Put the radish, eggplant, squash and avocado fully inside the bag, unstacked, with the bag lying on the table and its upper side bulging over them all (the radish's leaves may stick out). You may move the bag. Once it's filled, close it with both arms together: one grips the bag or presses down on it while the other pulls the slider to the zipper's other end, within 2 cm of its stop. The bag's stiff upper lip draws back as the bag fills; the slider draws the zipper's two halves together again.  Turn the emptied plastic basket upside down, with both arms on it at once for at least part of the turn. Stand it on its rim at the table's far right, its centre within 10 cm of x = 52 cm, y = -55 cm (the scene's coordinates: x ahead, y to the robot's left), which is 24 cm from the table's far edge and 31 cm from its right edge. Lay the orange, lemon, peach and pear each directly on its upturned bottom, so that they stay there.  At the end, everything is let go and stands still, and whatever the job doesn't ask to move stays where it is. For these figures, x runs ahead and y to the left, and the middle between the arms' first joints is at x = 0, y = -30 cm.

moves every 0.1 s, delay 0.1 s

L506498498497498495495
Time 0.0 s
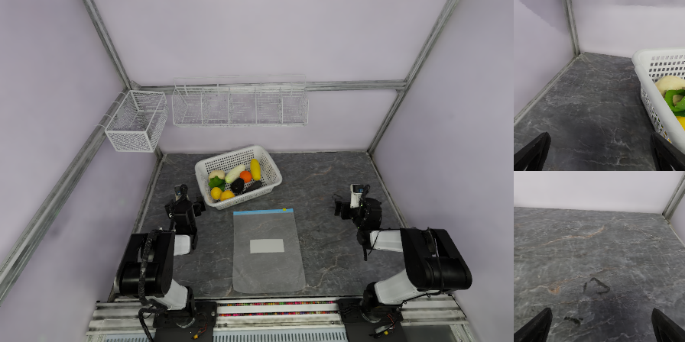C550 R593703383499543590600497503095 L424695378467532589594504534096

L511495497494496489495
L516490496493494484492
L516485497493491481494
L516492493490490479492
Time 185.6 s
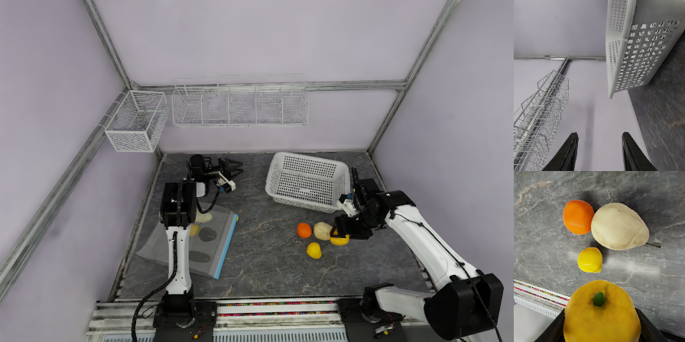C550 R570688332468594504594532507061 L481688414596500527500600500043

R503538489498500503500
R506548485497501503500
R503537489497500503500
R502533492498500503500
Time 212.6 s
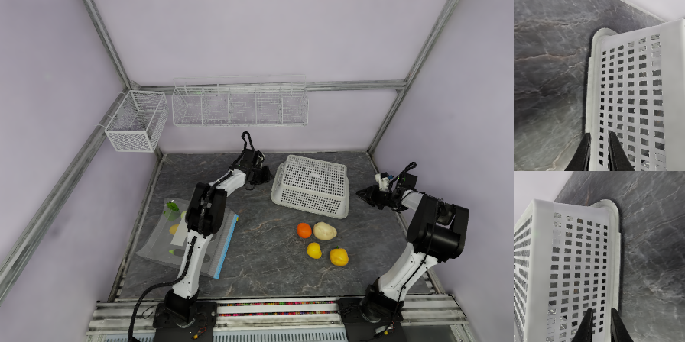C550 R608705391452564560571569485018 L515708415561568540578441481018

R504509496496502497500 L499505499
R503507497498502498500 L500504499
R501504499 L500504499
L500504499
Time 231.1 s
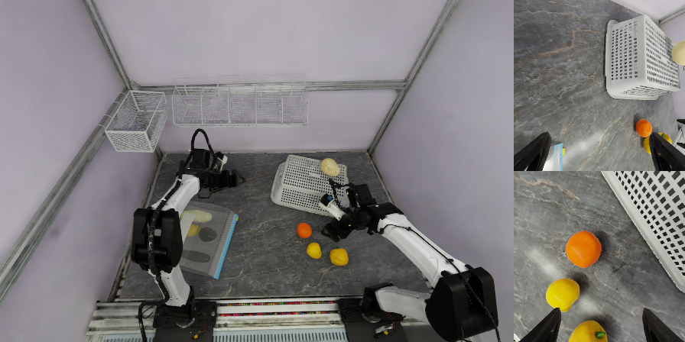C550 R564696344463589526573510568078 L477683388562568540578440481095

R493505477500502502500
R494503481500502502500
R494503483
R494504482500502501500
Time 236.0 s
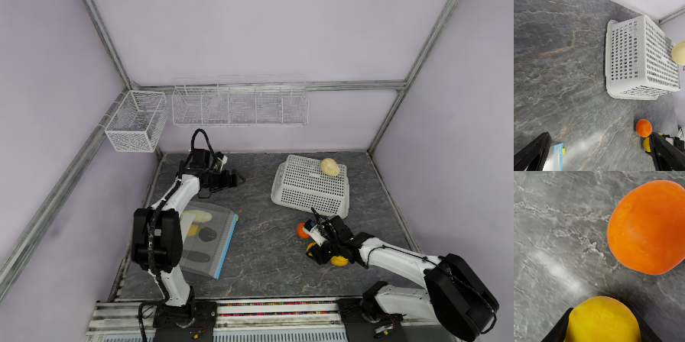C550 R551718332461589524574515565053 L477683388562568540578440481095

R501448499
R504468494
R506487491496500498500
R507501489496500497500
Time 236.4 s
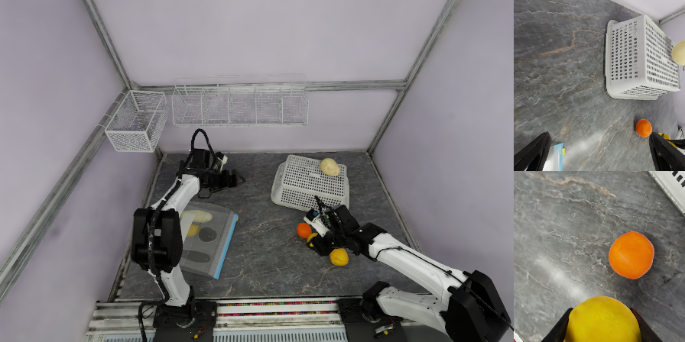C550 R550703334459587527574514566053 L477683388562568540578440481095

R504501493
R502499497
R501498498
R501497499
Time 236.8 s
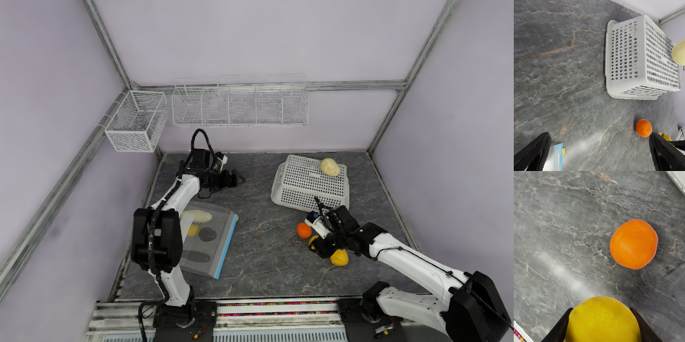C550 R551704332461589524574515565053 L477683388562568540578440481095

R500497500
R500498500
hold
hold
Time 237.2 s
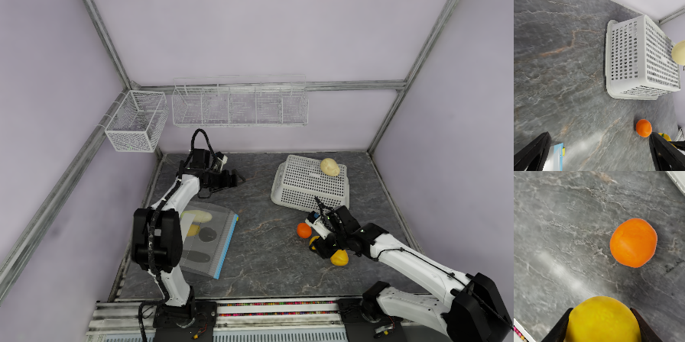C550 R552704332461589525574514565053 L477683388562568540578440481095

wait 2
R500493514500505501500
R501487528500510501500
R502481540500514501500
R503487532500512500500
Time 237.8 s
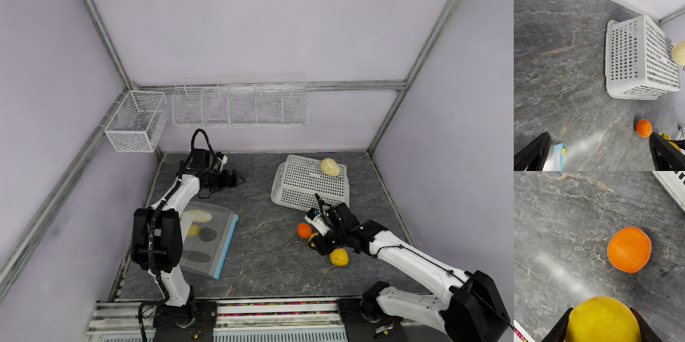C550 R551701336461588527577515563053 L477683388562568540578440481095

R505489531499512500500
R506490532498513499500
R507485541498516499500
R506489531499513500500
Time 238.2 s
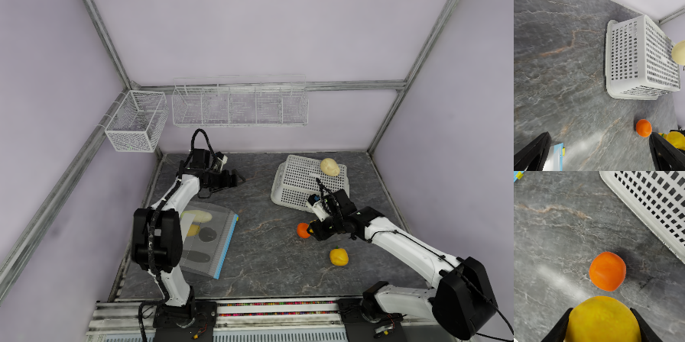C550 R550695349465588532585514551053 L477683388562568540578440481095

R507490530499513500500
R508491532498514499500
R507487541498517499500
R506490532499513500500
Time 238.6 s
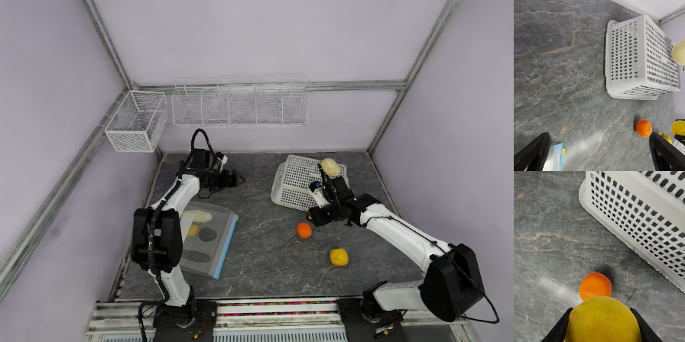C550 R550690359470588536590514541053 L477683388562568540578440481095

R508492530499513500500
R509493533498514500500
R508491542498517500500
R508494532499513500500
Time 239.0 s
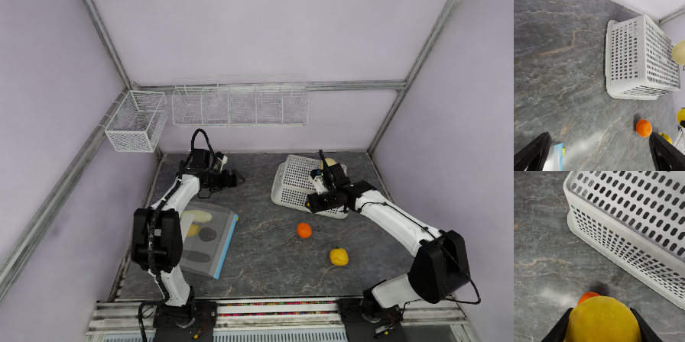C550 R550686370473588540594516530053 L477683388562568540578440481095

R509496531499513499500
R510497534499514499500
R509494545499516500500
R509498534499513500500
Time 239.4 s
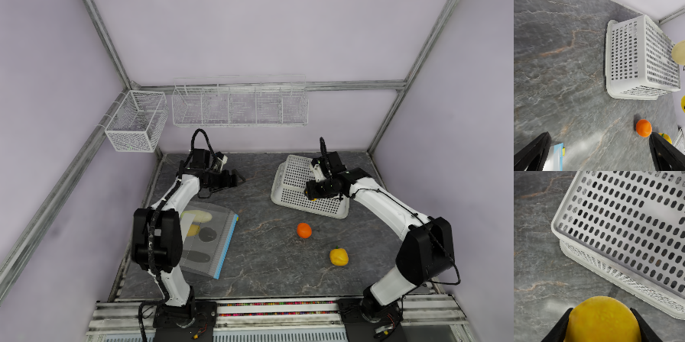C550 R550683379477587543597516520053 L477683388562568540578440481095

R511500532499513500500
R511500534499514500500
R510498544500515500500
R510501534499512500500
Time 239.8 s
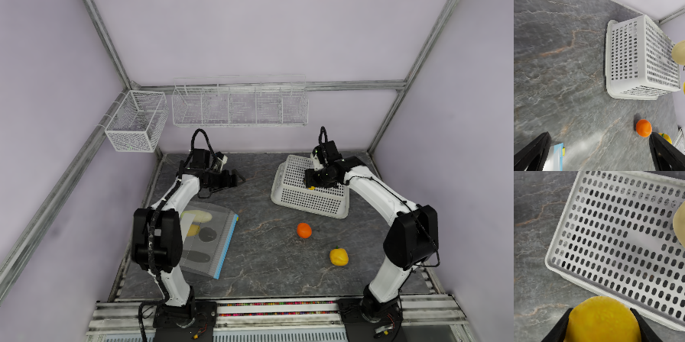C550 R550681390481587546598517509053 L477683388562568540578440481095

R511503533499513499500
R512503535498514499500
R511501542499515500500
R513504544499515500500
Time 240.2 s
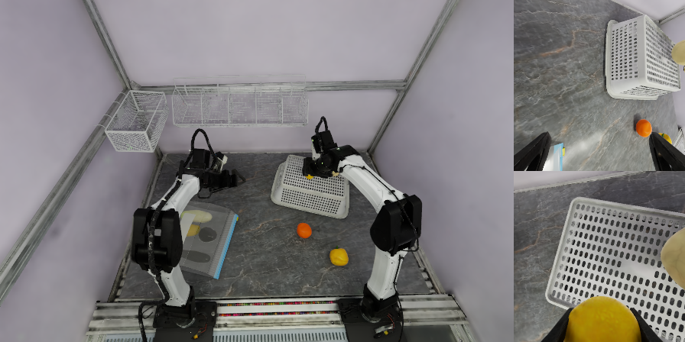C550 R550678402485586549598518499053 L477683388562568540578440481095

R515508541498515499500
R514509531497513499500
R513519522496510498500
R512526515494507497500
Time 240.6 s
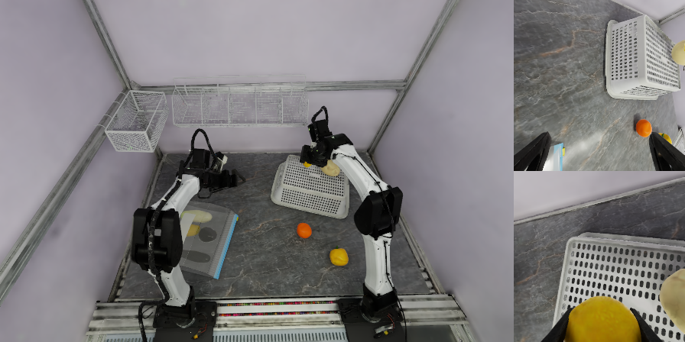C550 R550678415490585552597519487053 L477683388562568540578440481095

R512528514494506497500
R511527515495505498500
R512524512495505498500
R512519510496504498500
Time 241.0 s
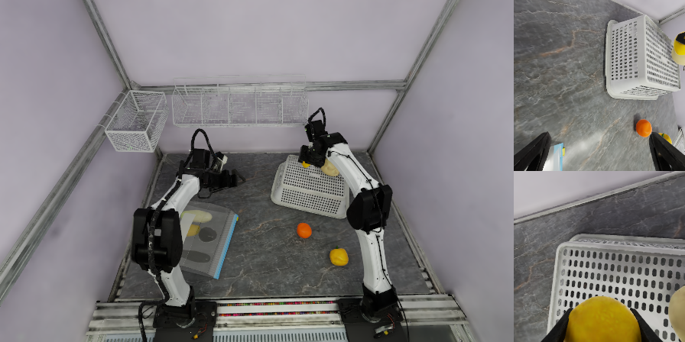C550 R551684419493588547597517483053 L477683388562568540578440481095

R511516508498504498500
R510517505498503498500
R510519504498503498500
R510522504498502498500
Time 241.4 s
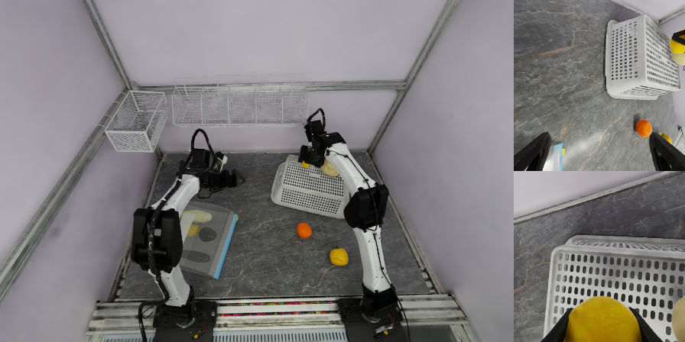C550 R551685420494588547597517482053 L477683388562568540578440481095

R510522505498502498500
R509516506
R509510507
R509510507
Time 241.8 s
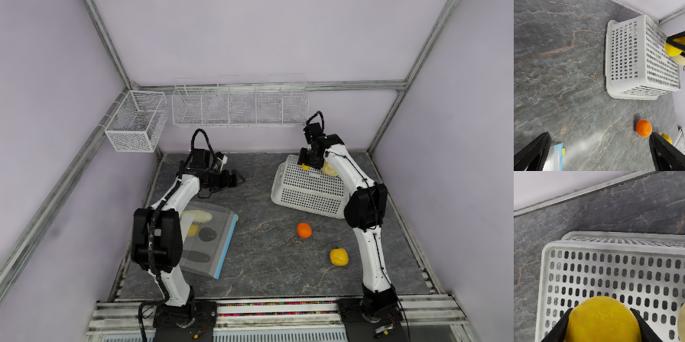C550 R551688420494589545597516482053 L477683388562568540578440481095

R509511506
R509511506
R509511506
R509510505
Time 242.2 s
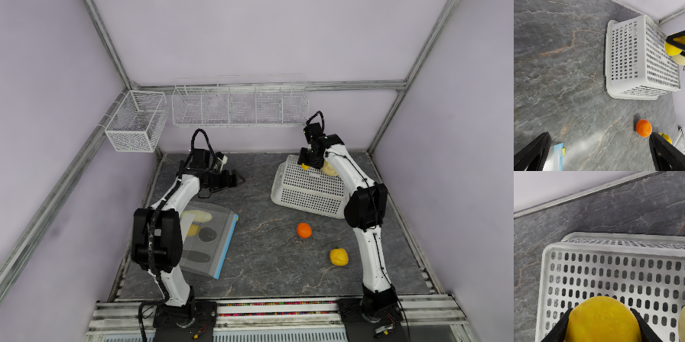C550 R551688420494589546597516481053 L477683388562568540578440481095

R506510503
R502509501
R499507500
R499503500
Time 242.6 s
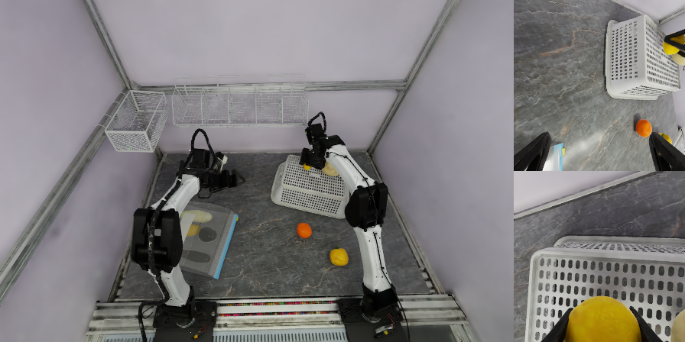C550 R554691422496589546597515479053 L477683388562568540578440481095

hold
R498498499
R498498499
R499497500
R500498500
R500498500
R500498500
R500498500
R500498500
R500498500501500500514
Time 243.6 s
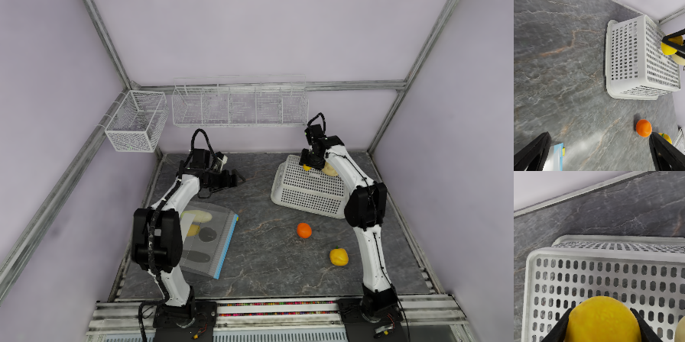C550 R554692422496589545597514479053 L477683388562568540578440481095

R500498500501500500514
R500498500501500500509
hold
R500498499
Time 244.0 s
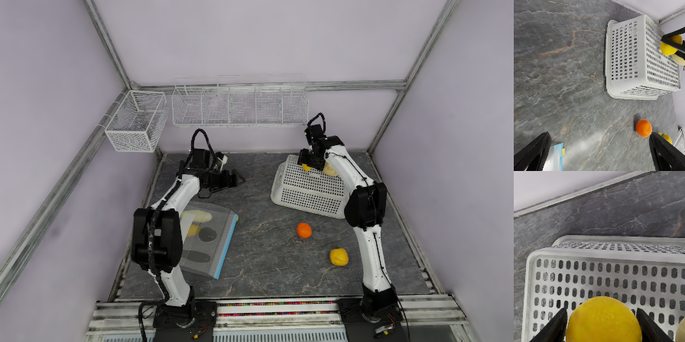C550 R554692422496589545597514479066 L477683388562568540578440481095

R500497499
R501476493502500501500
R502455487504500501500
R500452473502500501500
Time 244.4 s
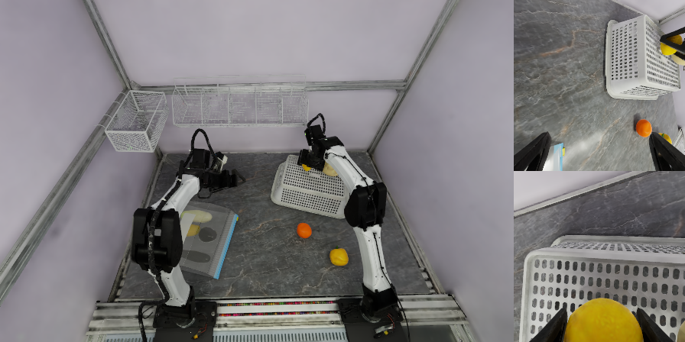C550 R554692421497589545597514479066 L477683388562568540578440481095

R498453461501500501500
R495465460
R491486457496500500500
R489503458494500500500
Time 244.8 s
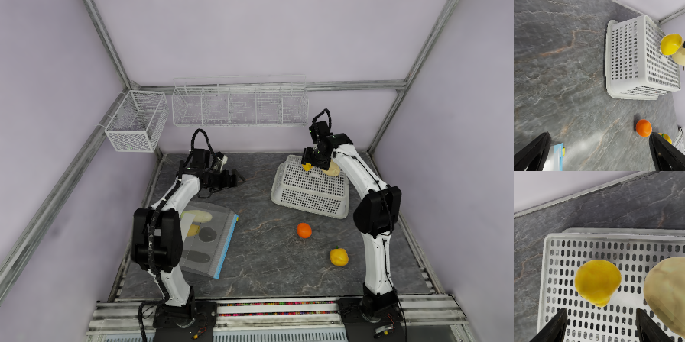C550 R554680412496588546597515480066 L477683388562568540578440481095

R490513459492501500500
R490511458493501500506
R490505460495501500506
R490501462497502501500
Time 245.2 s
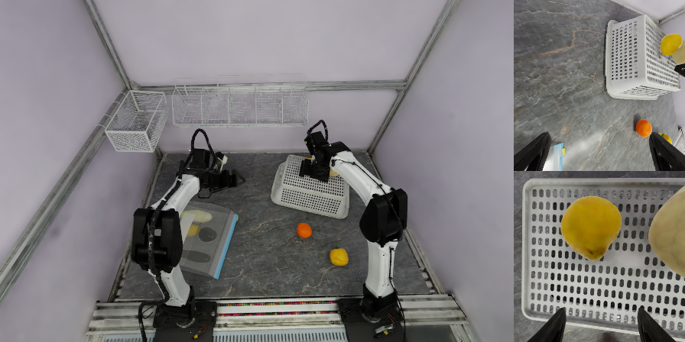C550 R553686398498593536597510480070 L477683388562568540578440481095

R490501461496502501500
R490504461496502501500
R491506461495502500500
R491508459494502500500
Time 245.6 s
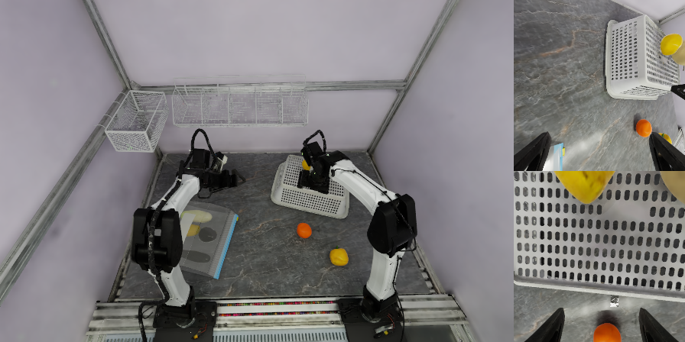C550 R550690383499596530598507480072 L477683388562568540578440481095

R491508459494502500500
R492508459494502500500
R492509458493502500506
R492509458493502500506
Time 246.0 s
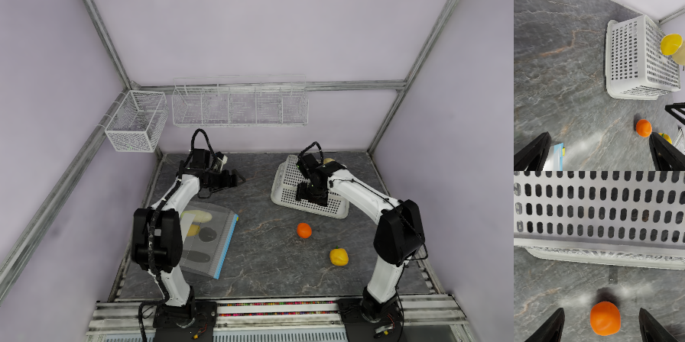C550 R548693372501597524598504480073 L477683388562568540578440481095

R493509459493502500500
R494506469494502500500
R495504473495502500500
R496504475495502500500
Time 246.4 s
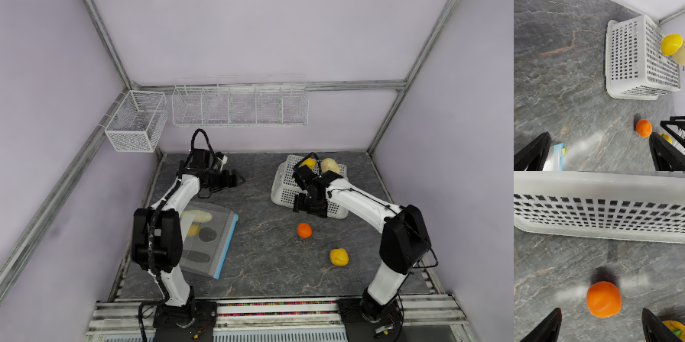C550 R546697362502598519598502480077 L477683388562568540578440481095

R497505473494501500500
R497503476494501500500
R497502479495501501500
R497502480495501501500
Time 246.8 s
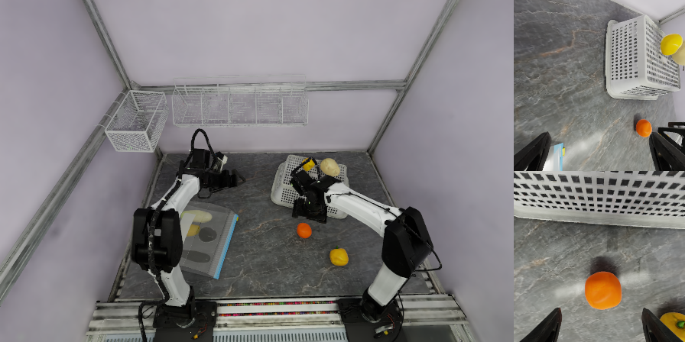C550 R546698357503599517598501479077 L477683388562568540578440481095

R498502480494501500500
R497501481495501501500
R498501481495501500500
R499502481494501500500
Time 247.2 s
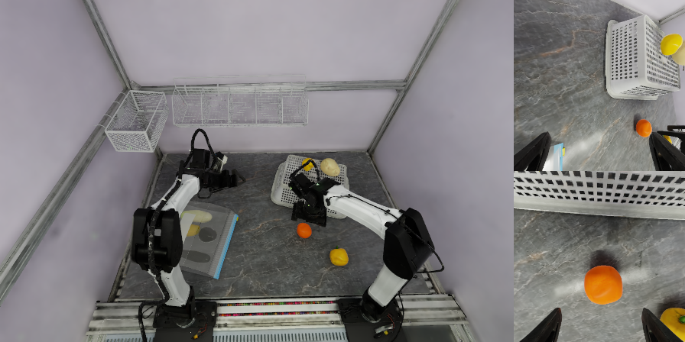C550 R545699354503599515598500479077 L477683388562568540578440481095

R498500484495501500500
R500500486495501500500
R500500487495501500500
R501500487495501500500
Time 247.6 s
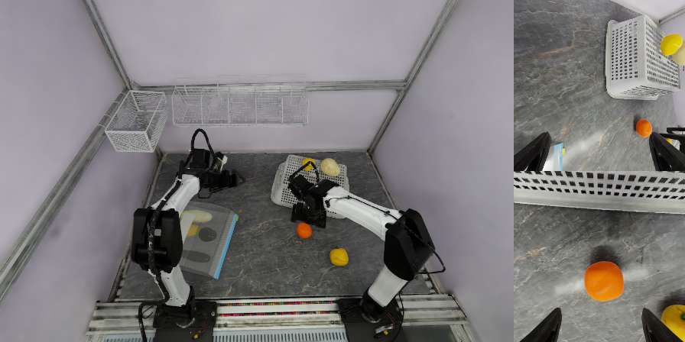C550 R544700353503599515598500479077 L477683388562568540578440481095

R501500487495501500500
R501500487495501500500
R501500489496500500500
R501499492
